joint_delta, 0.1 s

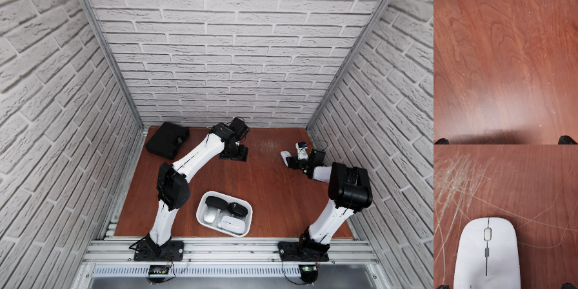R joints -16 109 50 20 -19 -15, 465 -386 52, 80 9 -60, 12 -99 1, 77. L joints -41 119 122 -69 6 -28, 360 -25 199, 21 -32 -92, -27 -93 26, 78. Camera -111 83 882, 63 -2 -78, 0 -100 2

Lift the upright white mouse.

R510503485525499510499 L505515530541503427501
